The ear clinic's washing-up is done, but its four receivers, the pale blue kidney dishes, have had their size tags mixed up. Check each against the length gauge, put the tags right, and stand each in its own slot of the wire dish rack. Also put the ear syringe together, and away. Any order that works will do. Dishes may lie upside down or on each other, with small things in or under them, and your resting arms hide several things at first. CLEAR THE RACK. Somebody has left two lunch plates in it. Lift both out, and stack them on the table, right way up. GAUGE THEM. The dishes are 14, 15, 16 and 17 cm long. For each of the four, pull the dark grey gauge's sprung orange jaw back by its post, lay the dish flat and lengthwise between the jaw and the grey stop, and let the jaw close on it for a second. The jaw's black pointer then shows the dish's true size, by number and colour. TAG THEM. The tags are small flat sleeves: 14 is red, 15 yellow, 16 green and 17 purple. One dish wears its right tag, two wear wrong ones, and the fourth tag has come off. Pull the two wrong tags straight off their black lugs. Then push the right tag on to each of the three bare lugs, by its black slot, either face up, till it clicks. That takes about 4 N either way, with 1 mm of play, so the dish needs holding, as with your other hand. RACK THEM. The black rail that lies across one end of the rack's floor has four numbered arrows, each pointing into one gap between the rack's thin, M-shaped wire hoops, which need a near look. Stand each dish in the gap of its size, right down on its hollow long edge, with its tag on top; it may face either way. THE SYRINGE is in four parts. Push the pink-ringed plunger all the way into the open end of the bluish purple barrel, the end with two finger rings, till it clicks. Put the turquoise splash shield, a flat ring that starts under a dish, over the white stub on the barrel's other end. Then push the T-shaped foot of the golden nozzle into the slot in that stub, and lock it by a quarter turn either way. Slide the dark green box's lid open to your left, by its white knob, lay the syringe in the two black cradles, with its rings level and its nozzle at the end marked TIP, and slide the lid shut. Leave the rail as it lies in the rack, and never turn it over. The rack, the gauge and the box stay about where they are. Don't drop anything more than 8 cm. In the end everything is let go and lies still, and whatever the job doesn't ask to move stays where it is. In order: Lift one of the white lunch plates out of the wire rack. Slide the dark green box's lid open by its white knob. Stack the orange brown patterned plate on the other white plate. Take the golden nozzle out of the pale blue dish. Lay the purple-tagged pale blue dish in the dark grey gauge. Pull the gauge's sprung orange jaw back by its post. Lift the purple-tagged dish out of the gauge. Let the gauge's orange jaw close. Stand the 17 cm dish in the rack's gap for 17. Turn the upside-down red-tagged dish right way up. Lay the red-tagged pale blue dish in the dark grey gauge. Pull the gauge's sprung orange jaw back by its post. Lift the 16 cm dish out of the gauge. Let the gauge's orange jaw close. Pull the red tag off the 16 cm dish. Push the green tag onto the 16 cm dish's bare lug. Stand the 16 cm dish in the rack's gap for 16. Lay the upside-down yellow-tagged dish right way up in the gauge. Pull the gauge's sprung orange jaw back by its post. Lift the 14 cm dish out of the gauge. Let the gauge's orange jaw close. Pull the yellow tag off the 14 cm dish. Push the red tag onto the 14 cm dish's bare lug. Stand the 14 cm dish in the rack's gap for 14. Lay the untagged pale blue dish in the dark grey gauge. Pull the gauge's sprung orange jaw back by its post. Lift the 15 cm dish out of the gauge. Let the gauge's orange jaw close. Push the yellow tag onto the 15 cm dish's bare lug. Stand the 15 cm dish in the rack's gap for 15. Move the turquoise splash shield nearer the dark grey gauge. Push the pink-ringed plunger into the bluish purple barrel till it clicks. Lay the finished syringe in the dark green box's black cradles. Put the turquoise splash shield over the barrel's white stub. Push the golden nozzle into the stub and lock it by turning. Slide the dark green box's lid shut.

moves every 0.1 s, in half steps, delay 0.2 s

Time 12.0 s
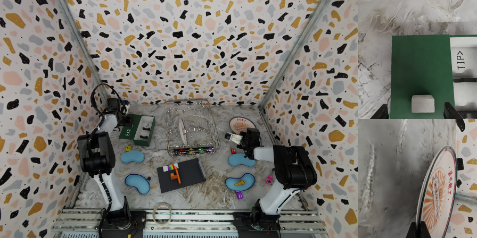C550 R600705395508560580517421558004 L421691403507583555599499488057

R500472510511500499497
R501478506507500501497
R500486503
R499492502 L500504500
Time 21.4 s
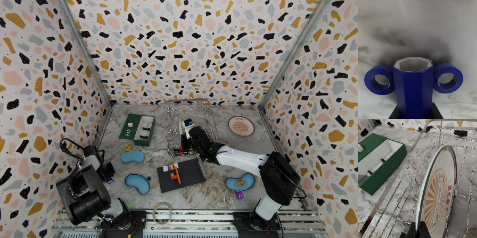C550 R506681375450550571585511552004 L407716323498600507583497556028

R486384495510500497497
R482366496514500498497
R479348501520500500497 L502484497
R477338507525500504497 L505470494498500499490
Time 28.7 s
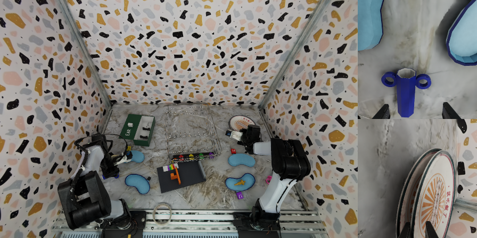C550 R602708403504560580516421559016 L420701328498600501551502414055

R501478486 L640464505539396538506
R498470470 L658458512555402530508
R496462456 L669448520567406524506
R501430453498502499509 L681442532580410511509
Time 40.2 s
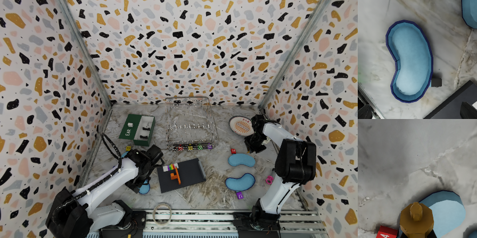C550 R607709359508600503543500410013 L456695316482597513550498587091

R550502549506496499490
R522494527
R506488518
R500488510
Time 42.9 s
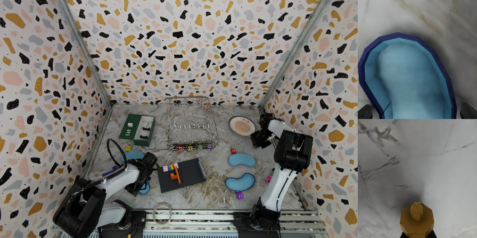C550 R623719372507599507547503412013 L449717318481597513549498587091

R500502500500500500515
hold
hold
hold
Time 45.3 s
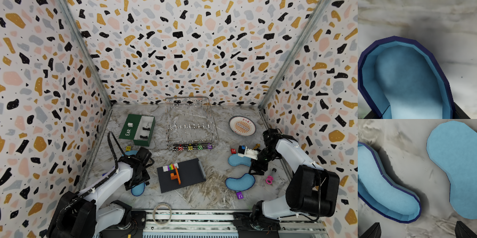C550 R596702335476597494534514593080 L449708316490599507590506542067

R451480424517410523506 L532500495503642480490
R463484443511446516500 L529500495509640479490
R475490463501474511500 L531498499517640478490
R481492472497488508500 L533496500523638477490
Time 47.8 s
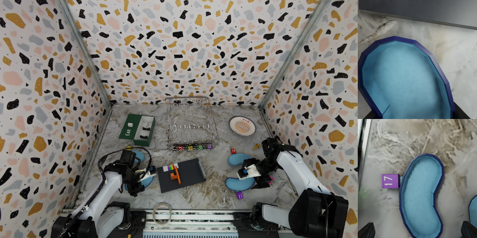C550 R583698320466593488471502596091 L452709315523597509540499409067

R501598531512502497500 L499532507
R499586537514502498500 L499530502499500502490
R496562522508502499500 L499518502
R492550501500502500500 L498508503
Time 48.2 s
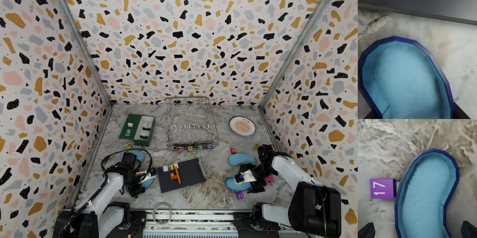C550 R583711320466593488471501596091 L452714314523597509540499409067

R492530497 L498502506
R496518499
R498508506
R498506503
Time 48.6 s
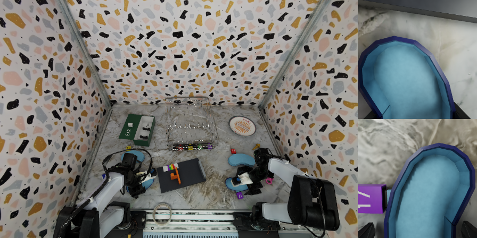C550 R582718319467594489470501595091 L452716314523597509540499409067

R497506500 L498502499502500501524
R497506500 L498500499502500501524
R497506500 L498500499502500501517
R498504499
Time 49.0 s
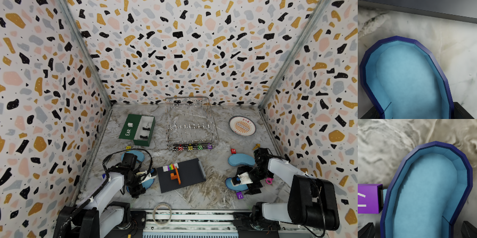C550 R582719320467594490471500596091 L452716315523597509540499409082

hold
hold
L495486494496500502500
L493472487494500501500
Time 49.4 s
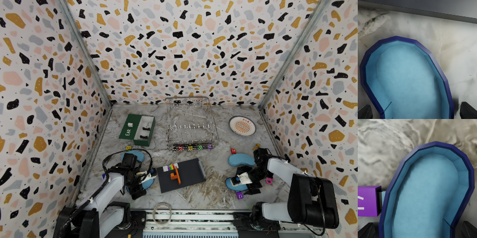C550 R582719320467594489471501596091 L452716315523597510540499409090

R500500500500500500465 L513440483495504486494
R500500500500500500465 L534408489501508473494
R500500500500500500481 L592398516519516434480
R500500500498500499490 L641404534533524402483
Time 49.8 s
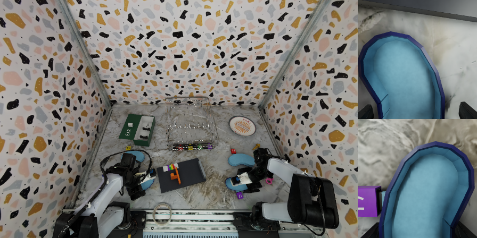C550 R582719320466594489471501596071 L452712313525596509539499408086

R500500500498500499490 L662410545541530385476
R500500500498500499490 L668404557552534378484
L624436543538522413487
L579466529522512446494
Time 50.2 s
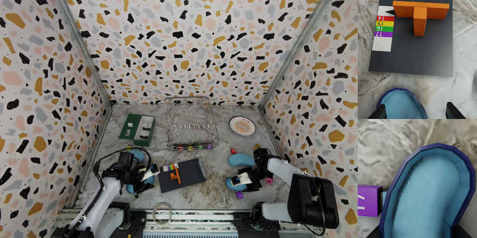C550 R582719320466594489472501596066 L469702318561577518531499405057

R499484494 L540474521512504471500
R500470490496498499490 L522476517509502482500
R481434488491502498490 L515474514508502486500
R466404491491504498490 L514478508506504489500
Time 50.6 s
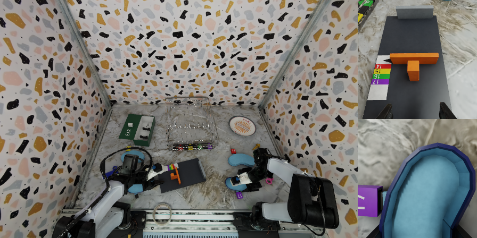C550 R582719320466593488471502596066 L480700321579558521525500403048

R425398512494510495490 L512482504503504490500
R392412522492520494490 L510484503502504491500
R359440538494524498490 L509488502502502494500
R347458556500528503490 L506492502
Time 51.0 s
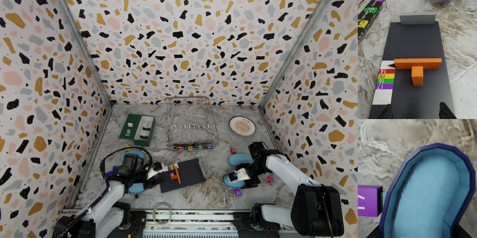C550 R574707321469594486468503595066 L481699322580555522525501403048

R342474570504526505490 L503494502
R336478578510518510490 L502496501
R343490575511512511490
R353500568512508514490
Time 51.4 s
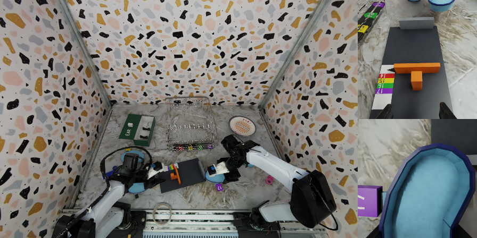C550 R550703325472595483470508595066 L482698322582554521524501403048

R394504552510502513490
R428500538510496510490
R458488528510496510490
R472480526510498510490
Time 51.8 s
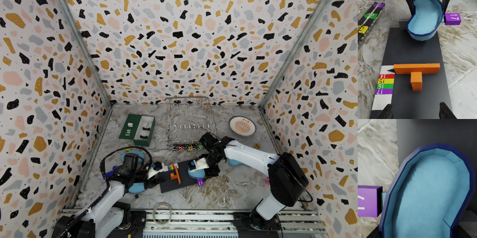C550 R530707331472594483469508595066 L482698322582553521524501403048

R479478524510500510490
R482480524510500510490
R482480524510500510490
R482480524510500510490
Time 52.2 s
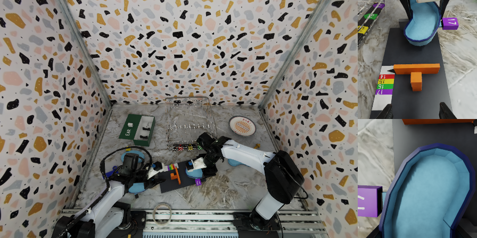C550 R529707332472594483469508595066 L482698322582553521524501403048

R484482521508500509490
R489486514507500508490
R494492508
R496494502
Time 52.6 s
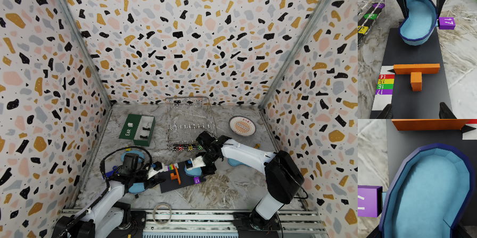C550 R527705334470594486468504595066 L482698322582553521524501403048

R497494500
R500496500
R500496500
R500496500
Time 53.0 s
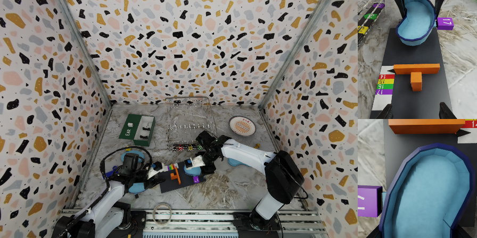C550 R526705334468594486468503595066 L482698322582553521524501403048

R501496498
hold
hold
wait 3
L513506510501500498500
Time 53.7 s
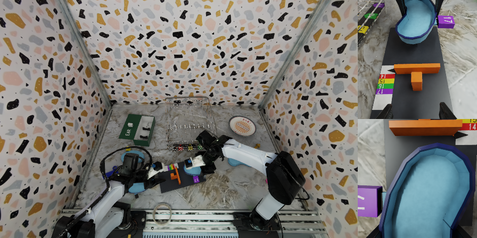C550 R526704335467594487468502595066 L482698322582554522525502403048

L528512519502498497500
L548518532508496493500
L560520544510490490500
L550534526504494495500
L537536511498498499500
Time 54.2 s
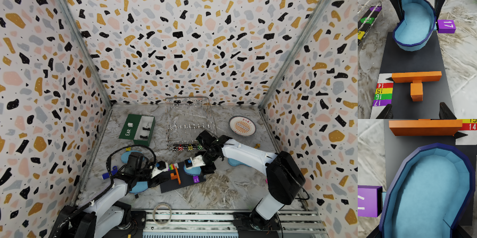C550 R526704335467594487468502595066 L488700323583553519522501402048

L519520508
L508512503
L499504504504496498500
L497506500
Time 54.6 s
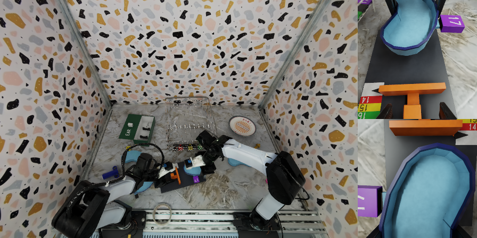C550 R526704335467594487468502595066 L494705324582554517521499402048

L497508498
L495510496
L497508498
L498504499
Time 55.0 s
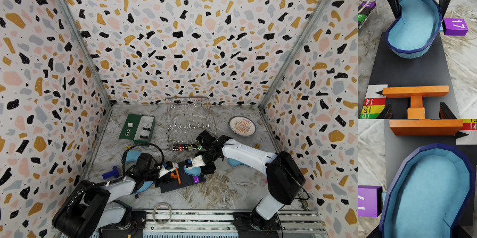C550 R526704334468594487468502595066 L494705325583553519522500403048

L500502500500498500461
L500502500500500500461
L498502499500500500480
L500502497500500500493
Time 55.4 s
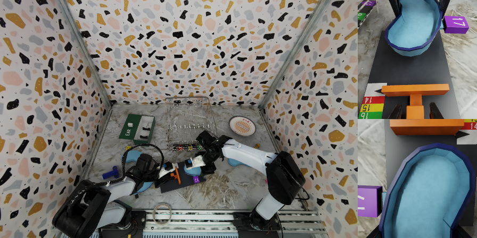C550 R526704334468594487468502595066 L494706325583553520523500403022

L500502497500500500493
L500502497499500502493
R485502496 L491502493
R471502495 L479504488499504502490
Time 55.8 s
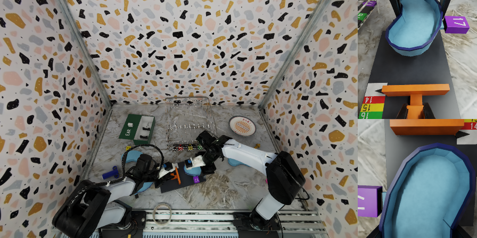C550 R526704334468594487468502595066 L494706325583553520523500403016

R449504494500504500490 L460506477496506502490
R428504492500506503490 L447508464494510501490
R417504496500508503490 L440510456494512501490
R413502501503510502490 L441508452493514499490
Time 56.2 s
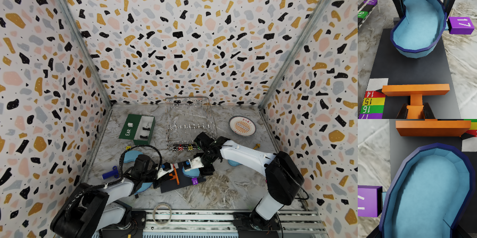C550 R522705332468594485467503594066 L491706324583553520523501403016

R426502504503508502490 L449506468496508502490
R439502503504504501490 L457502484499502502490
R461502511504504501490 L475502490
R475500516506504499490 L486502492
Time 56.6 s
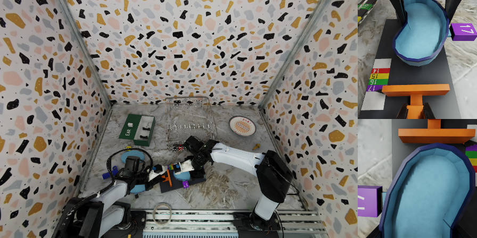C550 R511706328467593484466504594066 L482706322583552520523501403016

R481512521507504501490 L492502494
R480524522509504502490 L494502495
R479540524508504503490 L494502495
R481554521508504503490 L494502495
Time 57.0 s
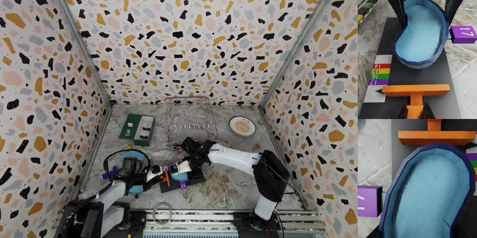C550 R509706328467593484466504594066 L480706321583552521523501403016

R491560511504504498490 L495502496
R498554506501504496490 L498502496
R497534508 L500502497
R495522509
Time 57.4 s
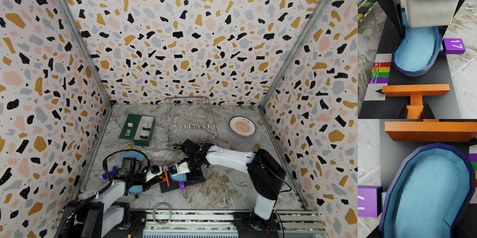C550 R508712329466593485467502594066 L479706321583552520523501403016

R495516509
R495514509
R497514508
R498514506
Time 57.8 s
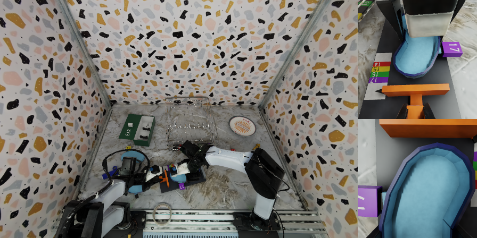C550 R507714329466593485467503594066 L479706321583553520523501403016

R498512506502502497521
R499508504502502497521
R499506504501502498515
hold
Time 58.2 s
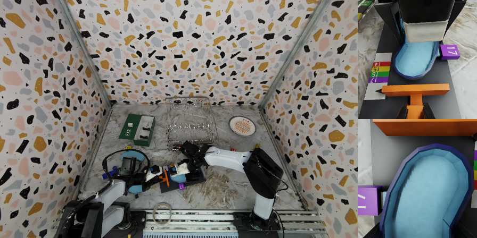C550 R507716329466593486467502595071 L479706321583553520523501403016

hold
hold
R500498500499500507500 L509500505498498499490
R497496500497500513500 L520498513498496499490
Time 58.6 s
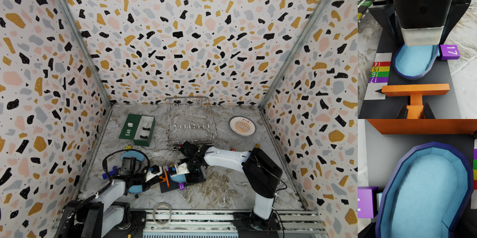C550 R507716330467593487468502595086 L479706321583553520523501403016

R497492500496498522500 L527498511
R498488496494498531500 L529500508500498500490
R508492496493500525500 L518502504498498499515
R516494495494500521500 L509500502500498497515
